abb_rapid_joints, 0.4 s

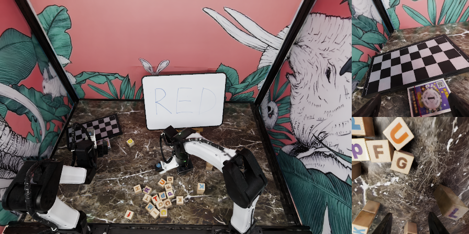R joints 42 104 78 -63 0 -68, 250 -85 86, 0 0 -100, 95 32 0, 45. L joints 0 92 22 45 -20 7, 380 351 85, 87 31 -40, 23 -95 -23, 93. Camera -120 -50 893, 64 -1 -77, 1 -100 2
T_ROB_R: MoveAbsJ [41.8,104.4,78.3,-63.3,0.0,-68.0], vmax, fine, tool0;
T_ROB_R: g_MoveTo 45.4;
T_ROB_L: MoveAbsJ [-0.3,91.7,21.8,45.3,-19.6,6.8], vmax, fine, tool0;
T_ROB_L: g_MoveTo 92.9;

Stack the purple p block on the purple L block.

T_ROB_R: MoveAbsJ [51.4,91.7,60.0,-50.6,0.3,-89.6], vmax, fine, tool0;
T_ROB_R: g_MoveTo 45.8;
T_ROB_L: g_MoveTo 93.0;
